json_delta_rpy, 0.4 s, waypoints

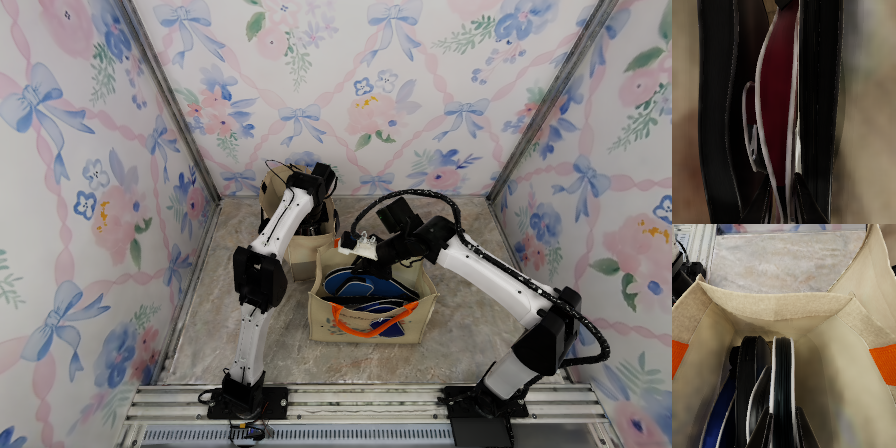R 263 28 250, 4 68 -74, 100 -6 -1, 16. L 465 165 181, 31 15 -94, 22 -97 -8, 16. Camera -112 80 900, 63 0 -78, 0 -100 0

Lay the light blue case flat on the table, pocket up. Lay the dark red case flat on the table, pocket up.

{"right": {"position": {"x": 0.0, "y": 0.1, "z": 0.3}, "grip": 0.00}, "left": {"position": {"x": 6.8, "y": -2.1, "z": 3.5}, "rotation": {"roll": -1.0, "pitch": -1.6, "yaw": 0.0}, "grip": 0.00}}
